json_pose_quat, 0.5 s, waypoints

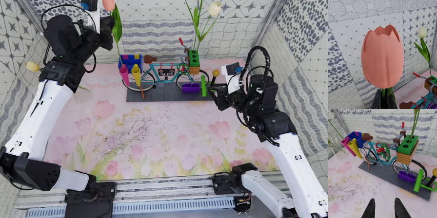R 284 -193 318, 77 51 -38, 48 -86 -16, 22. L 441 144 492, 88 -47 0, -47 -87 -14, 2. Camera -117 2 858, 51 -2 -86, -5 -100 -1
{"right": {"position": [0.284, -0.193, 0.318], "rotation": [0.206, -0.815, -0.166, -0.516], "gripper": 0.022}, "left": {"position": [0.441, 0.144, 0.492], "rotation": [0.124, 0.672, -0.218, 0.697], "gripper": 0.002}}

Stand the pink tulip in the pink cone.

{"left": {"position": [0.446, 0.145, 0.464], "rotation": [0.116, 0.678, -0.212, 0.695], "gripper": 0.000}}
